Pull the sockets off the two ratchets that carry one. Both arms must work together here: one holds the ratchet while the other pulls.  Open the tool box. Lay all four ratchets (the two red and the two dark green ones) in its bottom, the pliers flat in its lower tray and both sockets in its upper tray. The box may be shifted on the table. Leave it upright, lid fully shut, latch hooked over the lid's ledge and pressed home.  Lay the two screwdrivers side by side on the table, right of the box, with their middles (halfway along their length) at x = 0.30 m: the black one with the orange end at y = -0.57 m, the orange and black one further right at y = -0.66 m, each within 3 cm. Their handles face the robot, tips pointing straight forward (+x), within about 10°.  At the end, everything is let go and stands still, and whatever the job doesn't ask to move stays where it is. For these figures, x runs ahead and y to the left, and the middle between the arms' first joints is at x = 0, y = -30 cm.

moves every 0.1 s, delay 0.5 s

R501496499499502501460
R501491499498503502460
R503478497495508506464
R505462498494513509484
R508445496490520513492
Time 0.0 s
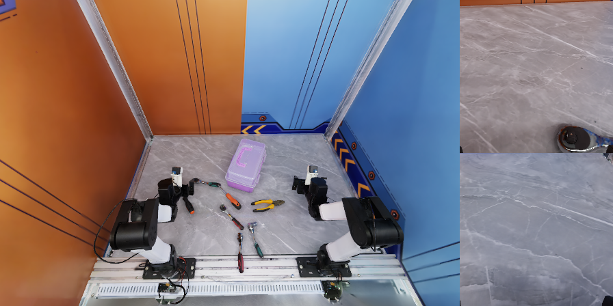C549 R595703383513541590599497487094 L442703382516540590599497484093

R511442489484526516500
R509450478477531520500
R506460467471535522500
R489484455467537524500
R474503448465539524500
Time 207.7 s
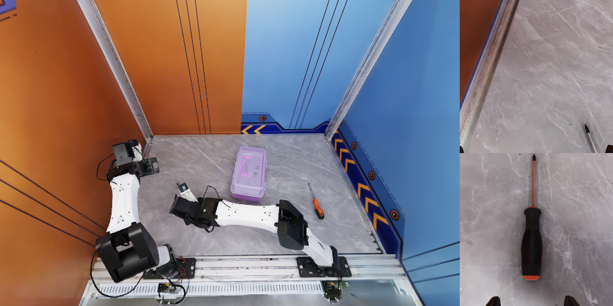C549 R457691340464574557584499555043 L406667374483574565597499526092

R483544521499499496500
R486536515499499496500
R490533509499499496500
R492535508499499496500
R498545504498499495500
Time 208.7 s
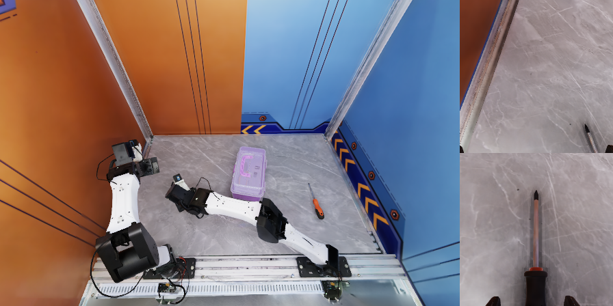C549 R446701357462572558584501554043 L406667374483574565597499526092

R499528500
R500527500499500497500
R502528499498500496500
R503529499498500495500
R503526499498500495500
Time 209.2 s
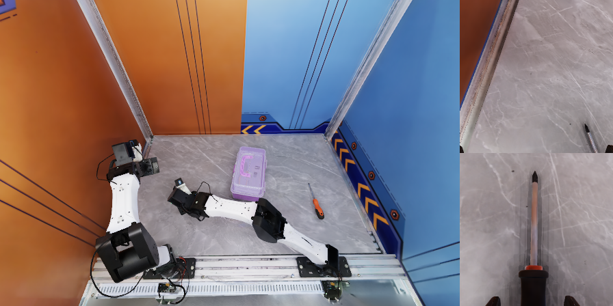C549 R446709358462572558584501554043 L406667374483574565597499526092

R502518499499500497500
R501505499
R499495500
R500495500
R499493499
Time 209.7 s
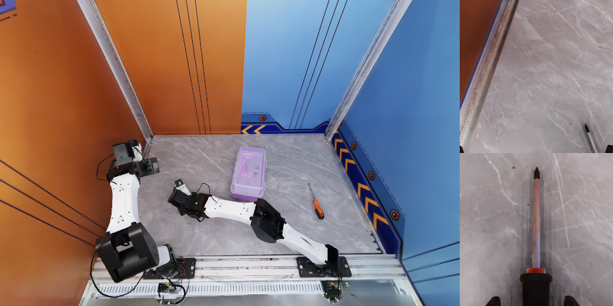C549 R446714358464573558584499554043 L406667374483574565597499526092

R499490498
R499490498
R499491499
R499490498
R499491498
R499490499
R499491499
R499491498
R499491499
R498491500
R498491500
R498491500
R498492501
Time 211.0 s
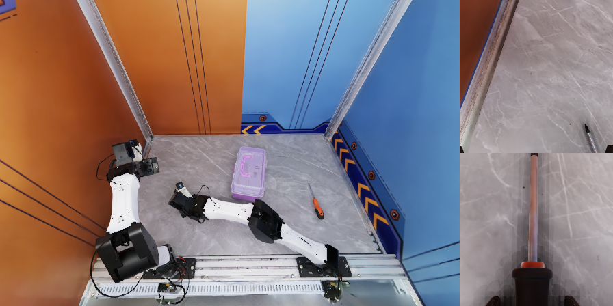C549 R446717358465574557584498554043 L406667374483574565597499526092

R499493501
R499494501
R499494501
R499495500
R499496500
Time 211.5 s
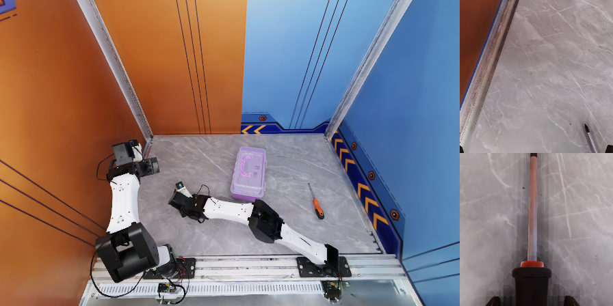C549 R446716358465574557584498554043 L406667374483574565597499526092

hold
hold
hold
hold
hold
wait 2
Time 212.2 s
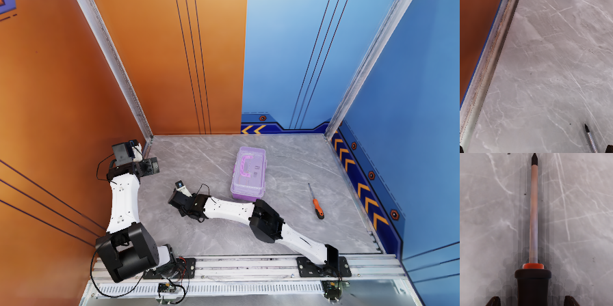C549 R446714358465574557584499554043 L406667374483574565597499526092

R500501500500500501460
R500502500499500500460
R500502500499500500476
R500502500499500500476
R500502499499500500476
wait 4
R502489499
R503476499
R510455496499503500490
R516435495500505501490
R520421494501507502490
R523416495502508502490
R525429496502509501490
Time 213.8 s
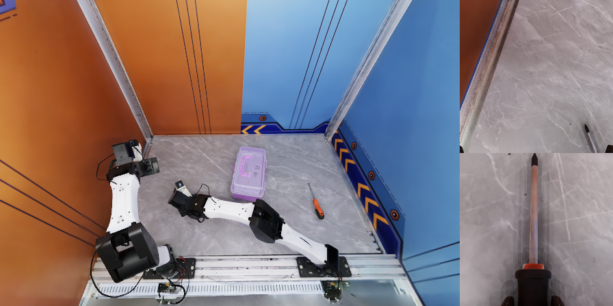C549 R446714357465575557584498554025 L406667374483574565597499526092

R530448495502508498490
R536469496501508495490
R538479497501507494490
R542486499501508495490
R544488502502508497490
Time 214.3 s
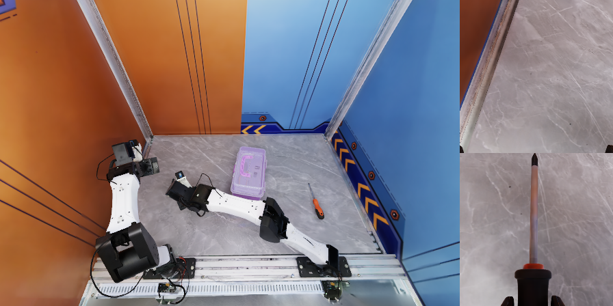C549 R450688356464573558587504549025 L406667374483574565597499526092

R549491504503508499490
R551491508504508501490
R558492512505509503490
R562492513505510504490
R570494512505511503490
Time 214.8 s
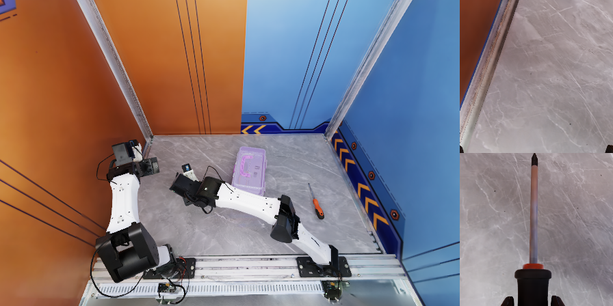C549 R464679352472576558590500544025 L406667374483574565597499526092

R576494512505512503490
R581496511505512502490
R585498510505512501490
R586500509505511501490
R586502508504510500490
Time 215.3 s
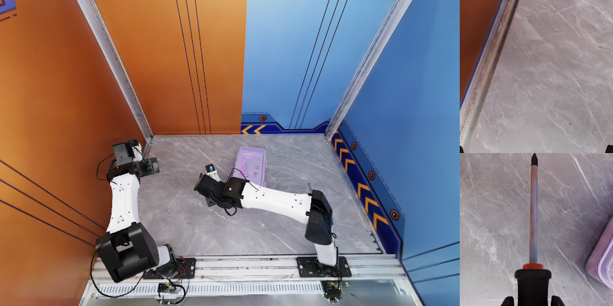C549 R489678352478577560593499536025 L406667374483574565597499526092

R586503508503509498490
R584504506502508497490
R583507504501507497490
R583510502500506496490
R579512501499504495490
